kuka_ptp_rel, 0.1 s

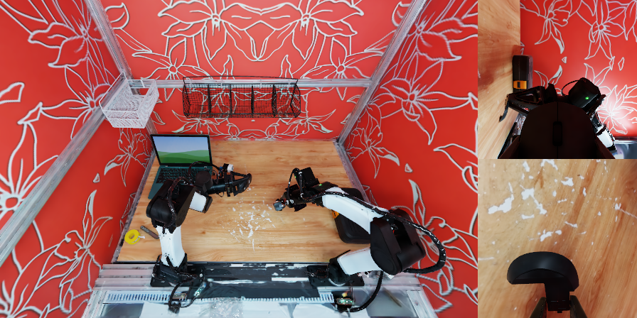R joints 23 83 49 -28 -15 -92, 287 -137 78, 30 42 -86, 81 36 46, 18. L joints -17 110 39 77 62 -100, 331 40 166, 17 -98 4, 6 5 100, 58. Camera -137 67 870, 65 0 -76, 0 -100 0

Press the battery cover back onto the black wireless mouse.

R: PTP_REL {A1 2.41, A2 -3.10, A3 -5.07, A4 8.34, A5 0.26, A6 1.08}
R: GRIP(13.2)
L: GRIP(17.0)
